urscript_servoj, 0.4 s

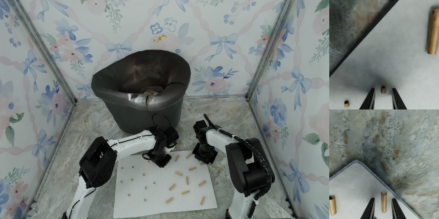R joints 16 103 62 -49 0 47, 294 -223 17, 0 1 -100, -54 -84 -1, 24. L joints -48 128 99 -60 -1 -9, 284 -12 16, 1 0 -100, -64 -77 -1, 25. Camera -115 -73 876, 66 3 -75, 0 -100 -4
servoj([0.2744, 1.7944, 1.0858, -0.8473, -0.0050, 0.8264]) # right
rq_move(189) # right
servoj([-0.8375, 2.2299, 1.7217, -1.0499, -0.0203, -0.1538]) # left
rq_move(187) # left

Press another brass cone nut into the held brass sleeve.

servoj([0.2746, 1.7937, 1.0844, -0.8467, -0.0050, 0.8182]) # right
rq_move(255) # right
servoj([-0.8367, 2.2280, 1.7185, -1.0466, -0.0158, -0.1485]) # left
rq_move(252) # left
